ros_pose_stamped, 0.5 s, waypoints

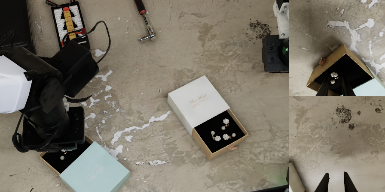R 267 -338 91, 45 -6 -89, -14 -99 0, 27. L 187 98 44, 0 0 -100, -10 -99 0, 24. Camera -120 4 725, 49 -10 -87, -20 -98 0
right_pose: {position: {x: 0.2673, y: -0.3383, z: 0.0914}, orientation: {x: 0.970, y: -0.071, z: 0.233, w: 0.016}}
right_gripper: {position: 0.0268}
left_pose: {position: {x: 0.1872, y: 0.0985, z: 0.0438}, orientation: {x: 0.999, y: -0.053, z: -0.002, w: 0.002}}
left_gripper: {position: 0.0244}

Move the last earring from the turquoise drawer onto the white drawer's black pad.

right_pose: {position: {x: 0.2670, y: -0.3382, z: 0.0912}, orientation: {x: 0.970, y: -0.070, z: 0.233, w: 0.015}}
right_gripper: {position: 0.0276}
left_pose: {position: {x: 0.1866, y: 0.0992, z: 0.0295}, orientation: {x: 0.998, y: -0.059, z: -0.007, w: -0.005}}
left_gripper: {position: 0.0257}
